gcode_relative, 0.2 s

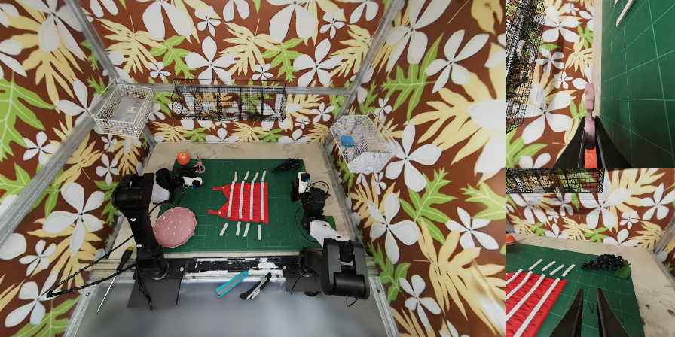R 343 -283 155, 95 24 -21, 24 -97 -1, 20. L 475 227 75, 77 -61 -18, -26 -5 -96, 9. Camera -119 -60 880, 60 -3 -80, -2 -100 2

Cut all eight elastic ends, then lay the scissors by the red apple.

T1 G91 G1 X0.0 Y0.0 Z0.0 A0.0 B0.0 C0.0 S19.4
T2 G91 G1 X1.1 Y1.9 Z-3.9 A0.0 B-0.1 C0.0 S0.0
